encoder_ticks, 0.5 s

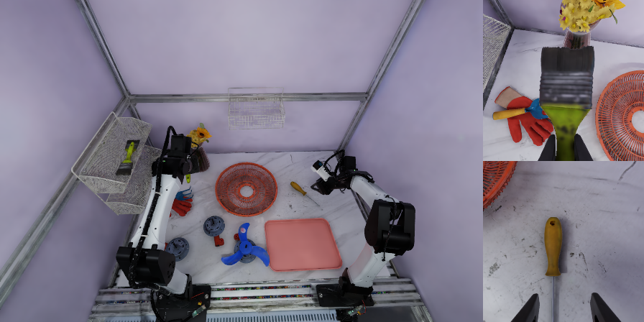R joints -8 105 77 -36 -28 -43, 438 -282 102, 45 41 -79, 67 -75 -1, 47. L joints -5 89 99 -58 -12 -12, 407 302 295, 66 15 -74, 21 -98 -1, 16. Camera -109 88 906, 66 -1 -75, -1 -100 0
1958,3245,2924,1641,1726,1564,47,1993,3065,3170,1386,1914,1907,16

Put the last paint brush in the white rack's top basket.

1958,3245,2924,1641,1726,1564,48,2244,3115,3477,1193,2132,2125,0
